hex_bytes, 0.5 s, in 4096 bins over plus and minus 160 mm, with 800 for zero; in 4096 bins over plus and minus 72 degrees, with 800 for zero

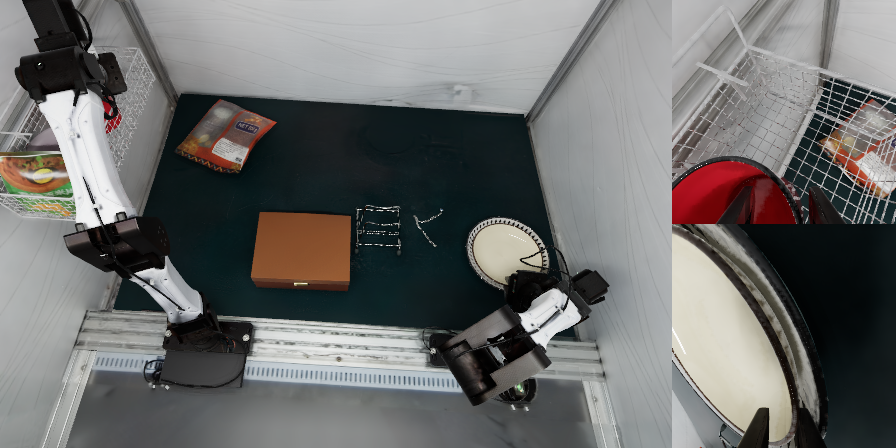R 430 873 295, -3 82 57, -10 56 -82, 18. L -456 515 578, -42 64 64, 89 14 44, 36. Camera 927, 1 89 46, 100 -1 0

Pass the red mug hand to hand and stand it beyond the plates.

7C47675A28037FF826B5481580F7FA7F780A806FFF
